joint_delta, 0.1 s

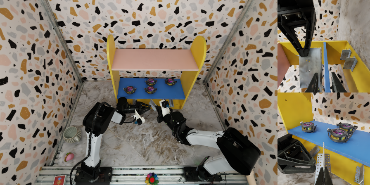R joints 39 85 28 48 9 1, 342 -62 185, 86 49 -15, 50 -87 1, 2. L joints -23 122 53 67 61 90, 363 -14 146, 9 -100 -1, -1 1 -100, 21. Camera -116 65 880, 64 -1 -77, -1 -100 1

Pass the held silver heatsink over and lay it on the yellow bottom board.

R509500494505521503498 L543446422508516461502
